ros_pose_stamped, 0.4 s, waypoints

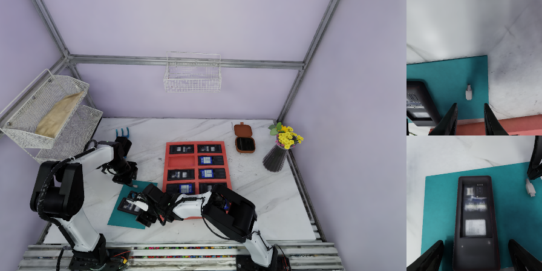R 188 188 22, 15 68 -72, 97 -23 -1, 80. L 304 262 44, -4 -14 -99, 98 -19 -1, 33. Camera -98 -54 862, 65 0 -76, 3 -100 3
right_pose: {position: {x: 0.1880, y: 0.1879, z: 0.0223}, orientation: {x: -0.727, y: -0.575, z: -0.293, w: 0.236}}
right_gripper: {position: 0.0800}
left_pose: {position: {x: 0.3037, y: 0.2620, z: 0.0439}, orientation: {x: 0.768, y: 0.636, z: -0.059, w: 0.041}}
left_gripper: {position: 0.0326}

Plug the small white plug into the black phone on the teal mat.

right_pose: {position: {x: 0.1881, y: 0.1878, z: 0.0224}, orientation: {x: -0.726, y: -0.575, z: -0.293, w: 0.237}}
right_gripper: {position: 0.0799}
left_pose: {position: {x: 0.2999, y: 0.2602, z: 0.0238}, orientation: {x: 0.768, y: 0.630, z: -0.092, w: 0.067}}
left_gripper: {position: 0.0320}
